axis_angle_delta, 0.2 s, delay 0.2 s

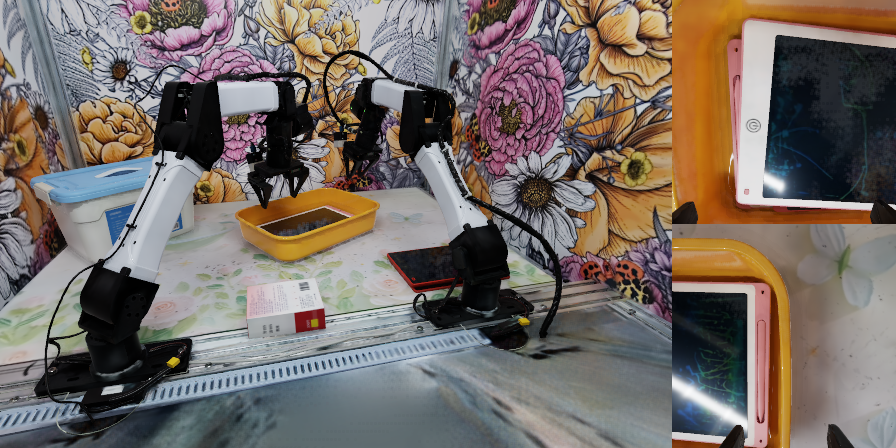R 504 -211 139, 22 22 -95, 49 -87 -9, 46. L 366 23 128, 15 5 -99, 55 -83 4, 91. Camera -489 86 411, 90 -22 -39, -23 -97 0

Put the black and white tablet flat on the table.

right position: -0.5 -0.2 -0.3; rotation: -0.33 0.94 0.00 1.9; gripper: 4.5
left position: -0.6 0.1 0.5; rotation: -0.18 0.58 -0.79 2.1; gripper: 9.2
